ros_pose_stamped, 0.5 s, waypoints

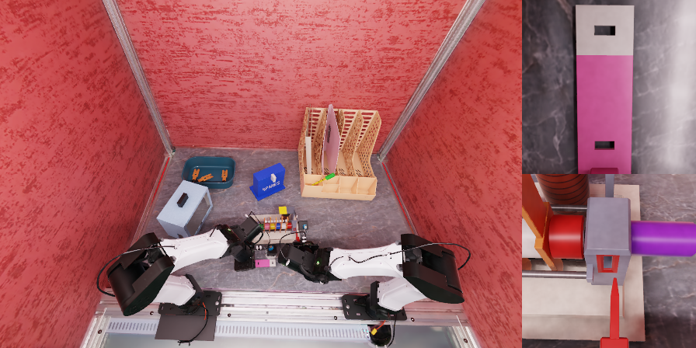R 200 -65 58, 74 5 -68, 8 -100 1, 11. L 135 108 28, 1 -32 -95, -100 -8 2, 33. Camera -135 86 872, 63 0 -77, 2 -100 2
right_pose: {position: {x: 0.2001, y: -0.0652, z: 0.0578}, orientation: {x: -0.915, y: -0.039, z: -0.402, w: 0.011}}
right_gripper: {position: 0.0111}
left_pose: {position: {x: 0.1348, y: 0.1082, z: 0.0283}, orientation: {x: 0.724, y: -0.670, z: 0.114, w: 0.116}}
left_gripper: {position: 0.0331}

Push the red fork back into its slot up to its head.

right_pose: {position: {x: 0.2054, y: -0.0610, z: 0.0591}, orientation: {x: -0.914, y: -0.039, z: -0.403, w: 0.019}}
right_gripper: {position: 0.0046}
left_pose: {position: {x: 0.1348, y: 0.1081, z: 0.0283}, orientation: {x: 0.724, y: -0.670, z: 0.115, w: 0.116}}
left_gripper: {position: 0.0323}
